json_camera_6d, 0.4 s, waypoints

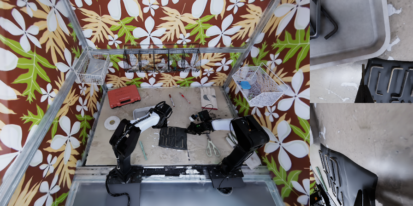R 231 211 936, -67 37 64, 73 48 49, 0. L 35 163 913, 6 38 92, 100 -4 -5, 2. Camera 892, -2 -61 -79
{"right": {"position": [0.231, 0.211, 0.936], "rotation": [0.124, -0.793, 0.596, 0.730, 0.480, 0.487], "gripper": 0.000}, "left": {"position": [0.035, 0.163, 0.913], "rotation": [-0.017, -0.924, 0.382, 0.998, -0.038, -0.047], "gripper": 0.002}}

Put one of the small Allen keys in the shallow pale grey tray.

{"right": {"position": [0.240, 0.226, 0.950], "rotation": [0.132, -0.778, 0.614, 0.779, 0.465, 0.422], "gripper": 0.000}, "left": {"position": [0.005, 0.085, 0.979], "rotation": [-0.059, -0.921, 0.384, 0.998, -0.065, -0.002], "gripper": 0.000}}
